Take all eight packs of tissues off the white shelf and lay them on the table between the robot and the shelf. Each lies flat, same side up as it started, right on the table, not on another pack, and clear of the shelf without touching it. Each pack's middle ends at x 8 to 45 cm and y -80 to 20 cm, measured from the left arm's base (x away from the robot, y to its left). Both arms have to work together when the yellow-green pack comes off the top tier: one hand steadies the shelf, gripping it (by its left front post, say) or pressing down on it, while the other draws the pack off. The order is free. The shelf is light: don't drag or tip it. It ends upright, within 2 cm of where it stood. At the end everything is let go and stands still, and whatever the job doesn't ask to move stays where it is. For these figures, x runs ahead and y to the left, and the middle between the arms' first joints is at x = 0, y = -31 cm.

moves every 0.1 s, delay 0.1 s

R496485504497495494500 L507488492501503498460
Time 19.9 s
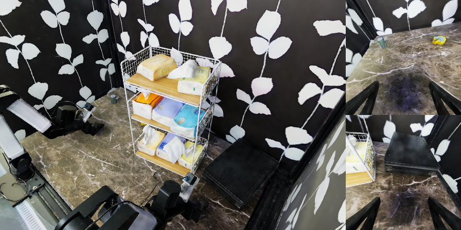C540 R519682352568547556568486428096 L394682458546546576579518441096

R493471507494489488500 L514476483502506496460
R487445513489480478500 L524454470504511492473
R482428519485473471500 L532439461505515488494
R479420523481469466500 L534436455504517487500
R478419524478467463500 L535439453502518488500
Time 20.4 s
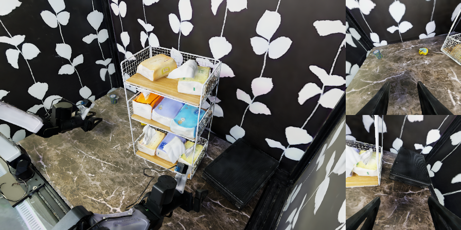C540 R516664355567535565574465442096 L402667449559535573573516433051

R476426523476468462500 L536439454501518489500
R474431522475468462500 L537437454501518489500
R472431522477469461500 L536436454500518488500
R471428522480470459500 L535436454499518488500
R470426522483471458500 L535434454499518487500
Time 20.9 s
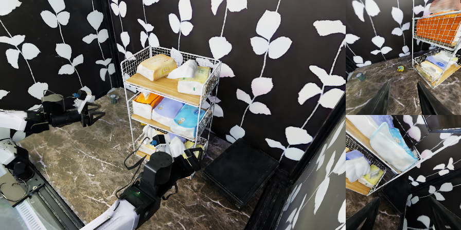C540 R510630363554520582560423480096 L418641430580520556555510417051

R470425522485471457500 L535432454499519486500
R473433519487474461500 L530438459499517487500
R476444518488477465500 L526445464498515489500
R480465513489482474500 L520461474498511492500
R484477510491486480500 L516472480498509494500
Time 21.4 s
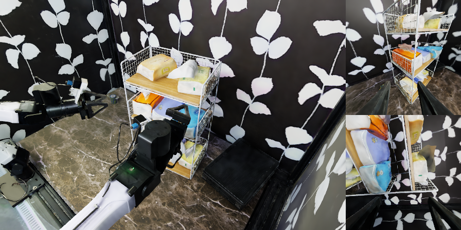C540 R502600371534508594517402503096 L432616413593505536536503407051

R488490506493491488500 L509483488498505497500
R492496504495494493500 L505489493499503498500
R494498502497496497500 L502491497499502498500
R496497502499497498500 L501492498
R497495501 L501492498
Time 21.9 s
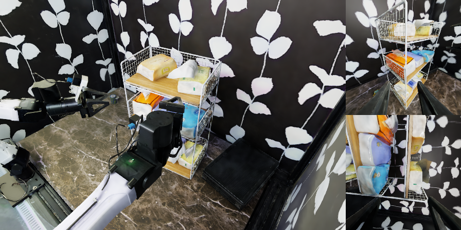C540 R499597373526511596504401511096 L435613410595504531531502405051

R497494501 L501492498
R498494501 L501492499
R499495501 L501495500
R499498501 L501497500
hold
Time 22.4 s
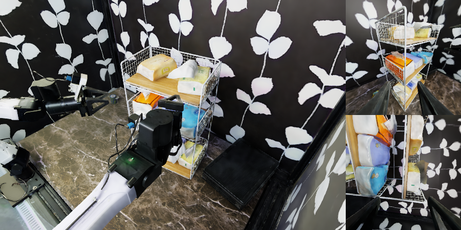C540 R498596373525510596502401510096 L435611409595502530530501405051

hold
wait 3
R503499505 L513497503
R505497510 L527494506
R508495516 L538493509
R510492518 L541491509
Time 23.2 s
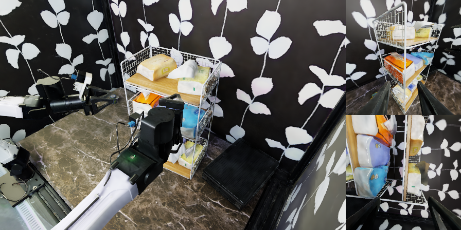C540 R499596375524511596503401511096 L440611411595504529530500404051

R512490519 L532489507
R513488520 L525487506501500497500
R513490520 L515489504501500496500
R513492520 L511491503501500497500
R513492518 L506495502501500498460
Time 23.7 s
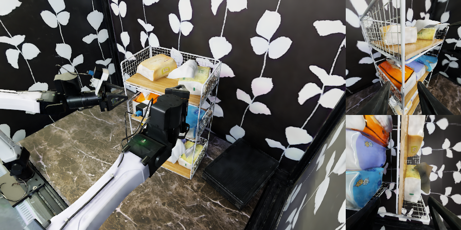C540 R503594384522512597503401511096 L452609414596504529529500404051

R513490518 L503495501501500498460
R514491519 L501496501501500498468
R514494520 L501497500501500498489
R515498521 L501497500501500498495
R516499522 L501497500501500498495
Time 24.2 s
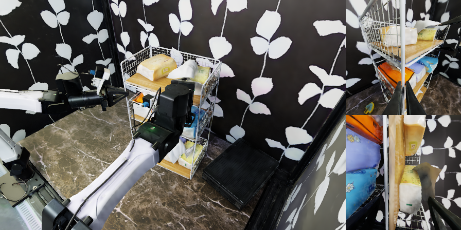C540 R507592392522512597503401511096 L453608414596504529529500404007

R514497518 L501497500501500498494
R512496515 L501497500
R508501508 L501497500
R506507504502502499500 L500497501
R504513500502502499500 L500497501
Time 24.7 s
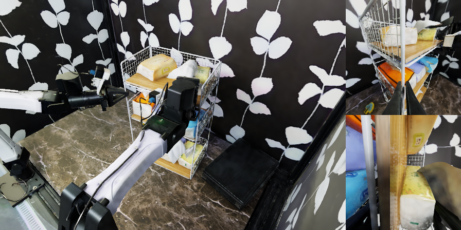C540 R510593399522513597503401512096 L453608414596504529529500404007

R503519498 L501497500
R498514489502502500500 L501497499
R493514482 L500497500
R486514472500502502500 L500497500
R483514466500502502500 L500497500
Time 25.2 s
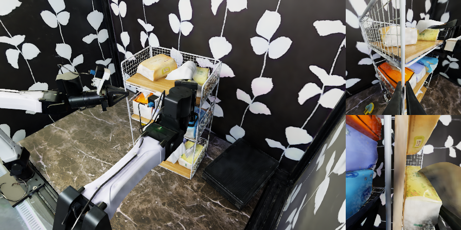C540 R509595396523506597499400507096 L454608414596504529529500404007

R483514467500501502500 L500497500
R485514470500501503500 L500497500
R490513476500501503500 L499497500
R493511479501502503500 L499497500
R497501486501502503500 L499497500
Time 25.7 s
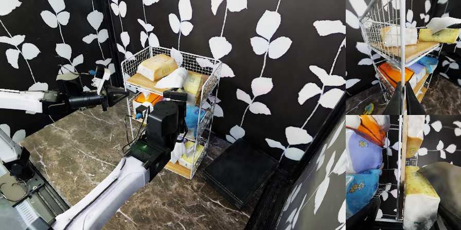C540 R501595384523502597498400503096 L454608414596503529529500404007

R500490492501501503500 L499498500
R503486497500501503500 L499497500
R503482498 L499497500
R503488499500501502460 L499498500
R504498499499501503460 L499498499
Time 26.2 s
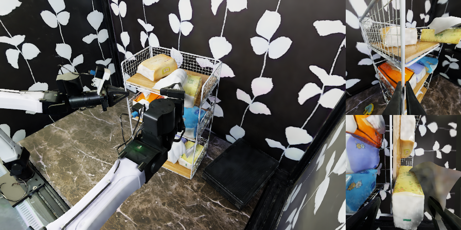C540 R500589382523501597498400501086 L454608414596503529529500404007

R504504499499501503460 L499498500
R504504499499501503460 L499498500
R503504499499501503460 L499498500
R503502499500501502462 L499498499
R503501499501501502462 L499498499
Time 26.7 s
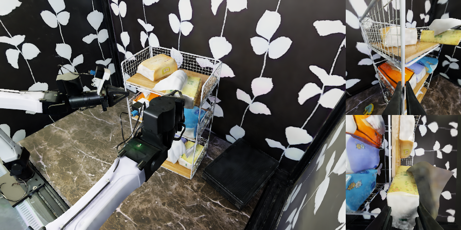C540 R500590382523502597499400502039 L454608414596503529529500404007

R503501499501501502462 L499498500
R503501499 L499498500
R503501499 L499498500
R502502500 L499498500
R502502500 L499498500
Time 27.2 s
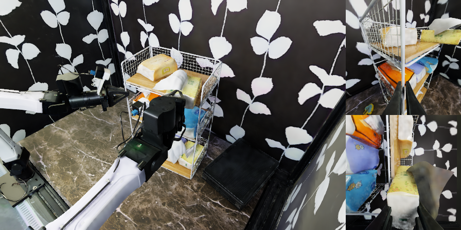C540 R500589382523502597501400502039 L454608414596503529529500404007

R501502500 L499498500
L499498499
hold
hold
hold
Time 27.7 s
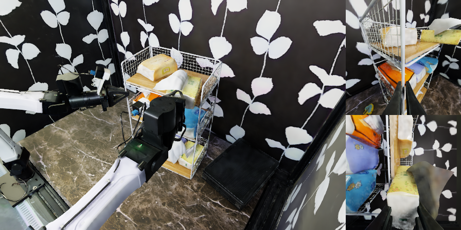C540 R500589382523501597501400501039 L454608414596503529529500404007

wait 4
R498495496
R497488493
R490488480
R483489468
R473490449
R465490438
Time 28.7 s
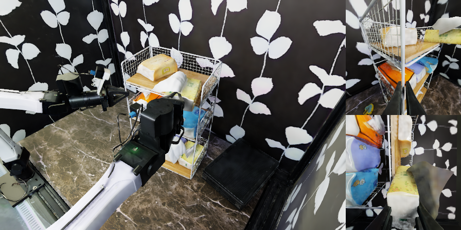C540 R498589377524503597501400503039 L454608414596503529529500404007

R475505438499502499490
R487521442498503500490
R507545455494506502490 L500499500500500500540
R519559465492507502490 L500499500500500500540
R524564475492506502490 L500502500500500501532
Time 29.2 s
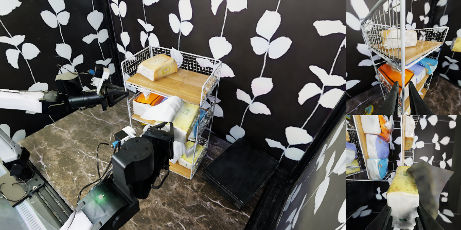C540 R496597351535506594504400505039 L453605414596499529529500404031

R524562477493506500490 L504518502498500507506
R523554480495506498490 L495527499497500510500
R523547483497506495490 L483528495497500510500
R525545487497506494490 L467525487501499511500
R528546489497507494490 L455518482505498512500
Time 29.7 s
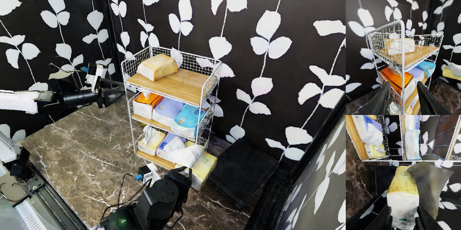C540 R509632341548525584519404519039 L449603412596496529529501404050

R531546491497507494490 L466509477517493518540
R535547491496509493490 L481508476527489526540
R538545491496510492490 L501514478537484536527
R540542492496511491490 L509516485545480541506
R539539493497510489490 L515515491550477544500
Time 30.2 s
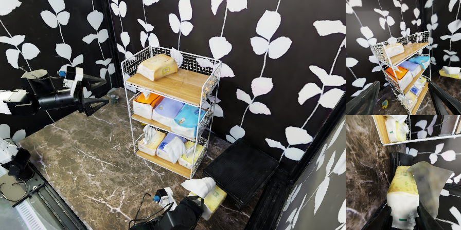C540 R519664335555541573532409527039 L440595398595500533531529409094

R537536494498509488490 L518517495553476547500
R530519498501505485490 L528515500553476550500
R524505503504502483490 L534511504553477551500
R514502502503501487490 L538510509547481549500
R508502502502500491490 L538512511541484548500
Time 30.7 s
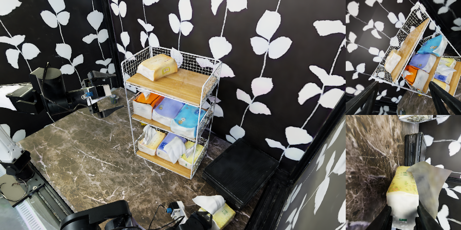C540 R528684333562542566532409528039 L455591392581513557521584451095

R504500501501500495540 L528514511532487541500
R503498501500500497540 L521516509525490535500
R502498501500500498540 L507521506517493528500
R501498502500499498513 L501521504511496520500
R501498502500499498508 L498522502507497515500
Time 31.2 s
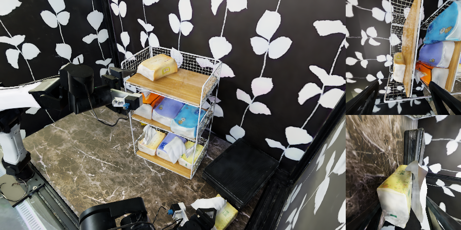C540 R529685332565539566528408527083 L466589394568518571495598480095

R501497502 L499520501504498512500
R501497502 L499519501503498510500
R501496502 L500519500503498510500
R501497502 L501516500502498508500
R501497502 L502513499501499506500
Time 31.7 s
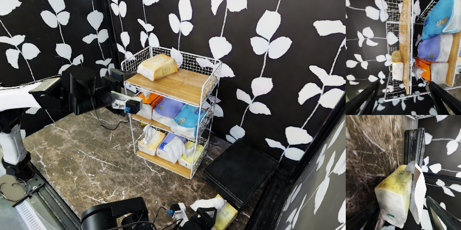C540 R529685332565539566528408527088 L465591395565520573488598484095

R501498502 L502508500501500503500
R500499502
R500499502 L499497501
L499497501
L499497500
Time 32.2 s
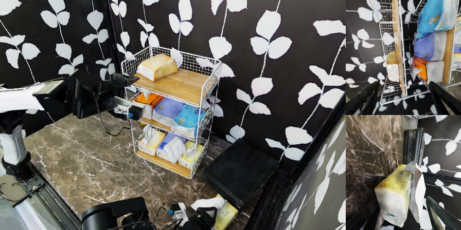C540 R530684332565538566526407527088 L466595395564523573482597485095

L499496501
L498495501
L498494501
L497494500
L497494500
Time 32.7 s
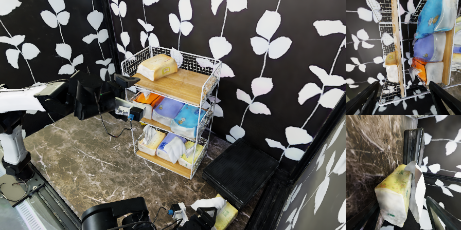C540 R530684332565538566526407527088 L466595395564523573482597485095

L497495501
L498497501
hold
hold
L501503499
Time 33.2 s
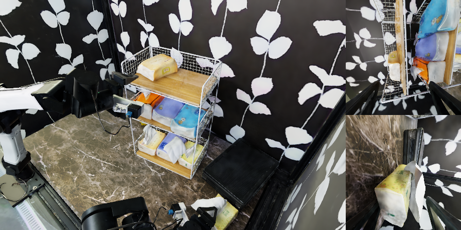C540 R530684332565538566526407527088 L465593395564521573485598485095

L501502499
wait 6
R492500492 L504502507
R484500484 L507501514
R473490475 L512501522
R467480469 L517500531
R472456484500498501500 L520500532
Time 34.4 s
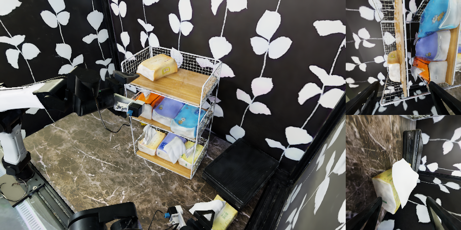C540 R526680328567535566524406525088 L466593398564522573484598485095

R476446501500497505500 L523502528
R479455528500495509500 L523503521
R481466546501495511500 L521502517
R484481555501497512507 L520504520
R492475554503501507507 L520508523499502502500
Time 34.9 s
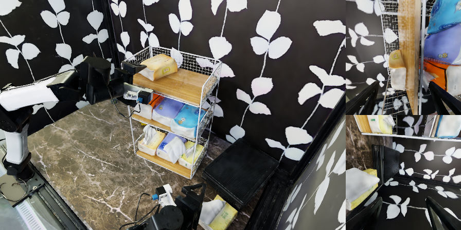C540 R518649337562521576509402520090 L471591409564521574486598485095

R500467546505505502500 L518511522499502503500
R505462539507506499500 L516513517500502504500
R507469526506507498500 L512520509500502504500
R507471518507507497500 L509523503500502503500
R507480508505506498500 L507527501
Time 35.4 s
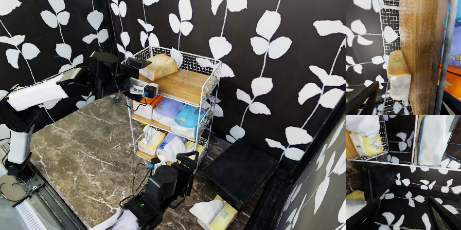C540 R514639358557520580510402517095 L475592415564521574485598485095

R506488502504506499500 L503522500
R505493498503505500500 L497513492501501499500
R504494499503504500500 L495513484503501499500
R504494499503503500500 L492513474505500499500
R503494499502503500500 L490512465506500499500
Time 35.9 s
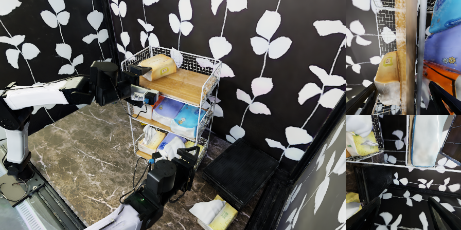C540 R515636359560518578510402515095 L474596414565517574489598486096

R503495499502502500500 L492512462506501499500
R502495500 L493512465506500499500
R501497500 L492499480504500501500
L490486492502499503500
L495486505500499505500
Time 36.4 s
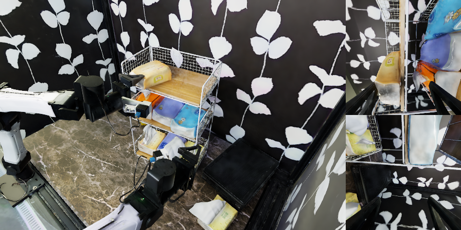C540 R516635359561516577510401513095 L470596401567510574494600492096

L499487512498499506500
L504494516496499506500
L511507518495500508500
L513524515494500511500
L511535509493501512500
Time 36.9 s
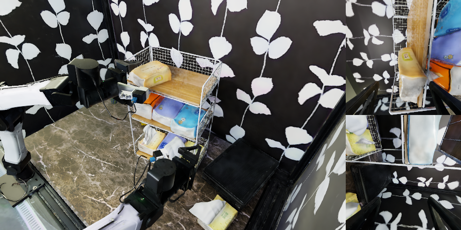C540 R516635359562516577510401513095 L469586404566512574493599490096

L509542506495501509500
L507545504498500506500
L501535492503500499500
L493514482506500491500
L494510477509501493500
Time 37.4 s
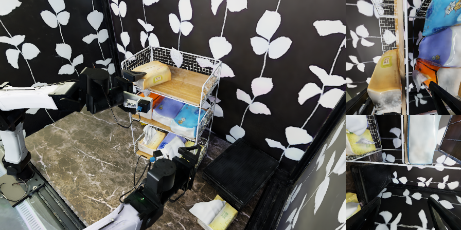C540 R516635359562516577510401513095 L470596405565516574489599488096

L502509474511500494500
L508499482509500496500
L507488491507500497500
L507483497504500499500
L506480500
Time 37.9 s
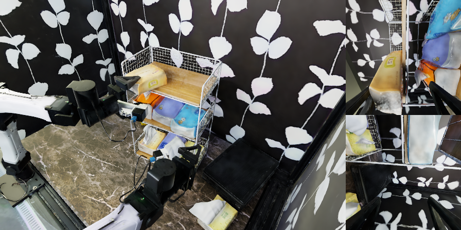C540 R516635359562516577510401513095 L468595398567503574497600499096

L506485500501499499460
L505497500501499502460
L506508499501499504460
L508512499501500504460
L507509499501500503460
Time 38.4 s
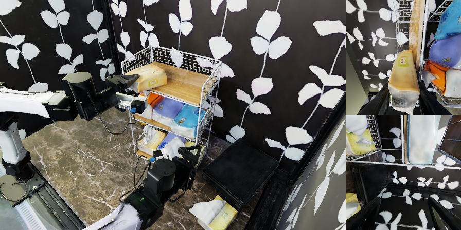C540 R516635359562516577510401513095 L468588399566501575500600500043

L506506499501500502464
L505505499500500501465
L505505499500500501465
L503505500
L503505499
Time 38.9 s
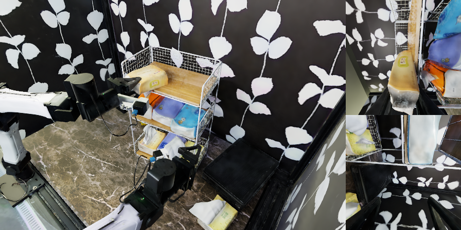C540 R516635359562516577510401513095 L469589399566501575498600500037

L502505499
L502504499
L501504500
L501504500
L501504500
L501504500
L501504500
L501504499
L501504499
L501504500
L501504500
L501504500
L499497496
L497490493
L490490481
L483491470
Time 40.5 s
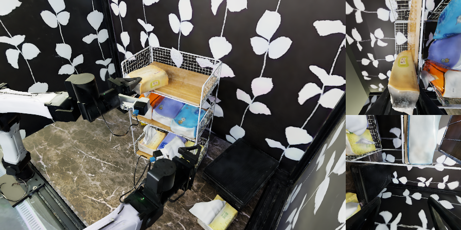C540 R516635359562516577510401513095 L470589398566501576498600500037

L472492453
L463492444
L446497457500499500490
L434502474499497501490
L423509505498494501490
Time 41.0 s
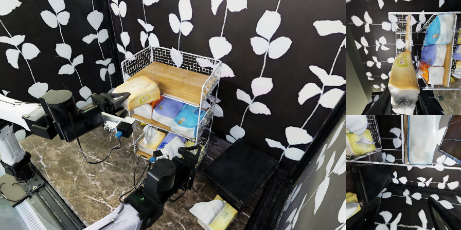C540 R516635359562516577510401513095 L461591376570503572495600501036

L419511523495492500490
L415505536492491495490
L413499538490492491490
L420507541490492491490
L428519541491493493490
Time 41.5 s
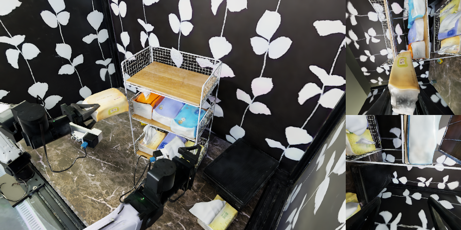C540 R516635359562516577510401513095 L433604382565511575484599499036

L442531545491493495490
L451537549491493496490
L462540553491494496490
L470540552490496495490
L480540550490498493490
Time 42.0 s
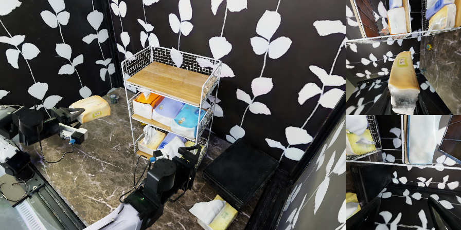C540 R516635359562516577510401513095 L411625401557521580478597490036

L489536547491500491490
L497534545493501490490
L504531544494503489490
L509527544496504488490
L513525545498504487490
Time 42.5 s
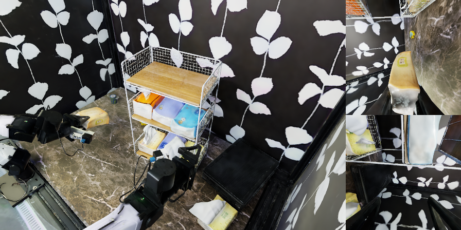C540 R516635359562516577510401513095 L401654423545537581471592474036

R491496505496498503500 L516522546500505486490
R483492511491495506500 L517518548502505485490
R468484520484491511500 L519513546505505484490
R460482522478490515500 L521510543507505483490
R459492519474490516500 L523499530511506482490
